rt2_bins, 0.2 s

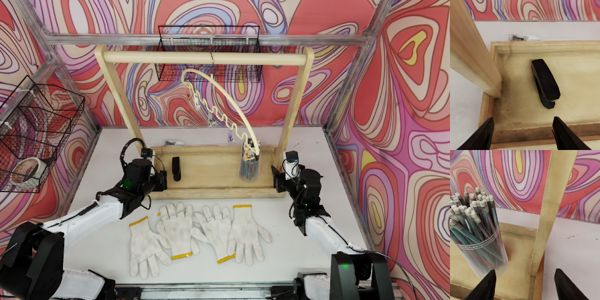R 381 -264 172, 94 20 -27, 22 -97 5, 65. L 385 192 123, 79 -6 -61, -4 -100 5, 64. Camera -133 -62 884, 64 0 -77, -1 -100 0

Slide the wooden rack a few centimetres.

0 132 126 125 131 121 119 102 126 141 126 127 121 121 77
